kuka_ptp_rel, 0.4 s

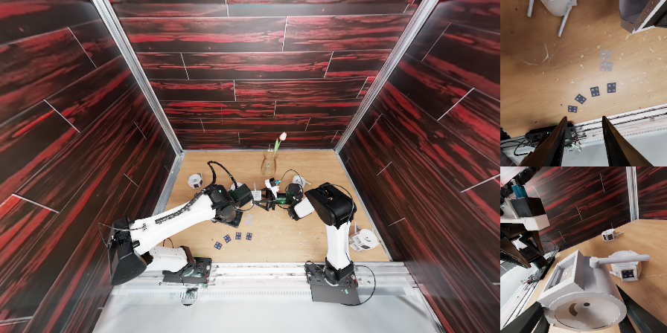R joints 27 122 41 82 -63 24, 293 16 110, 0 100 -2, 92 0 -40, 72. L joints -52 80 66 -72 -6 -37, 166 125 146, 13 1 -99, -25 -97 -4, 48. Camera -58 26 795, 63 4 -78, 5 -100 -1

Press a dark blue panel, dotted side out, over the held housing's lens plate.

R: PTP_REL {A1 0.01, A2 0.06, A3 0.01, A4 -0.56, A5 0.20, A6 0.03}
R: GRIP(30.9)
L: PTP_REL {A1 -0.80, A2 -8.59, A3 -13.78, A4 3.53, A5 1.63, A6 4.47}
L: GRIP(49.2)
